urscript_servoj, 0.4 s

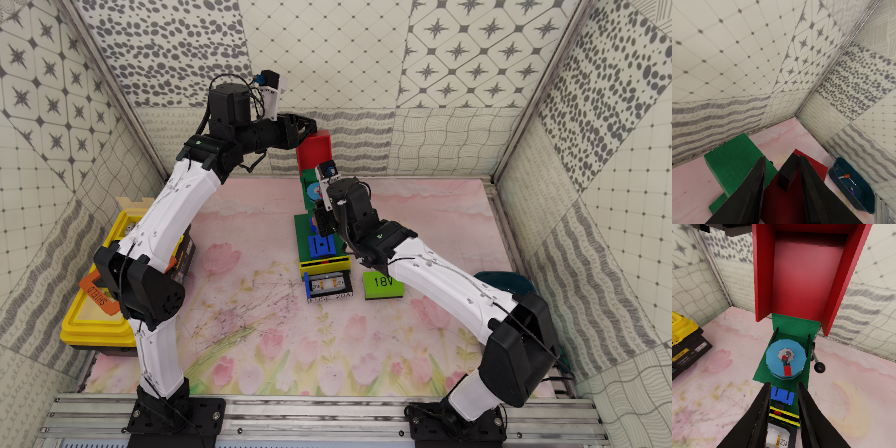R joints 42 90 78 -14 15 5, 389 -13 292, 81 39 -44, 44 -90 2, 28. L joints -22 115 127 -29 23 -16, 512 32 408, 66 -70 -26, -59 -71 39, 35. Camera -120 -50 883, 60 2 -80, 2 -100 0
servoj([0.7308, 1.5643, 1.3546, -0.2456, 0.2561, 0.0943]) # right
rq_move(177) # right
servoj([-0.3879, 2.0086, 2.2095, -0.5042, 0.4046, -0.2767]) # left
rq_move(158) # left

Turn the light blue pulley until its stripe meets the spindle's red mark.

servoj([0.7279, 1.5648, 1.3665, -0.1939, 0.2649, 0.0958]) # right
rq_move(179) # right
rq_move(160) # left
